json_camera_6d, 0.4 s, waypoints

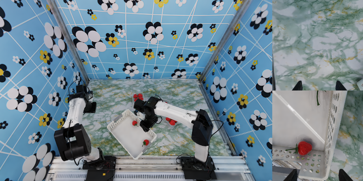R 78 244 779, -1 72 69, 67 -51 54, 56. L -316 140 833, -7 42 91, 100 1 7, 46. Camera 885, -1 -63 -77
{"right": {"position": [0.078, 0.244, 0.779], "rotation": [-0.742, -0.469, 0.479, 0.670, -0.506, 0.543], "gripper": 0.056}, "left": {"position": [-0.316, 0.140, 0.833], "rotation": [-0.022, -0.909, 0.416, 0.997, 0.010, 0.075], "gripper": 0.046}}

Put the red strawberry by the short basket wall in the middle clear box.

{"right": {"position": [0.061, 0.285, 0.763], "rotation": [-0.765, -0.360, 0.535, 0.642, -0.495, 0.585], "gripper": 0.057}, "left": {"position": [-0.316, 0.140, 0.833], "rotation": [-0.021, -0.909, 0.417, 0.997, 0.011, 0.075], "gripper": 0.046}}
